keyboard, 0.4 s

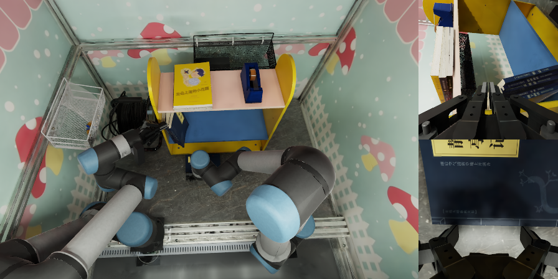R -29 1063 347, -1 100 4, 100 0 6, 85. L -174 716 448, 71 27 65, -16 96 -23, 4. Camera 1075, 1 88 48, 100 -1 0

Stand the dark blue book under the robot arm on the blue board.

R> d1 f1 w7 L> x1
